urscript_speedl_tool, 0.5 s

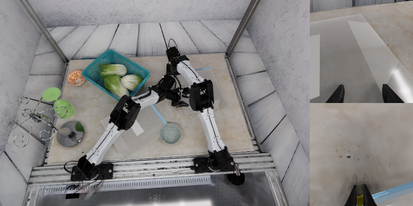R 128 889 700, 5 89 45, 100 -2 -6, 11. L 197 894 481, 89 45 -9, -12 3 -99, 51. Camera 912, 0 89 46, 100 0 0

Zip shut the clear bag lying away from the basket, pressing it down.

speedl(in_tool([0.001, 0.000, 0.000, 0.01, 0.00, 0.00]), a=5) # right
rq_move(255) # right
speedl(in_tool([0.000, 0.000, 0.000, 0.00, 0.00, 0.00]), a=5) # left
rq_move(122) # left
